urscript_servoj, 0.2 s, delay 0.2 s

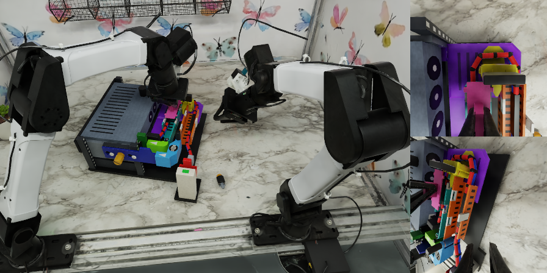R joints 11 75 47 -32 -30 21, 282 -164 135, 32 58 -75, 6 -80 -60, 21. L joints -47 124 112 -61 -11 -31, 355 -36 138, 35 -9 -93, -26 -96 -1, 10. Camera -307 -70 685, 69 -6 -72, -10 -100 -1
servoj([0.1835, 1.3125, 0.8119, -0.5667, -0.5229, 0.3713]) # right
rq_move(198) # right
servoj([-0.8254, 2.1582, 1.9542, -1.0591, -0.1939, -0.5437]) # left
rq_move(229) # left

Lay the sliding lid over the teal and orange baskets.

rq_move(199) # right
servoj([-0.8278, 2.1530, 1.9305, -1.0593, -0.1898, -0.5477]) # left
rq_move(255) # left
